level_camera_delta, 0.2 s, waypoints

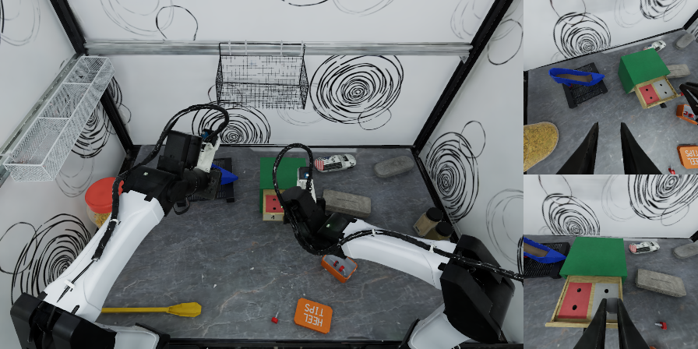R 113 673 486, 0 49 87, 100 -2 1, 15. L -120 577 473, 24 71 66, 94 0 -34, 30. Camera 861, 1 76 64, 100 -1 0

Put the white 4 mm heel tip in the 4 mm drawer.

R493506507510502505485 L500500500500500500501
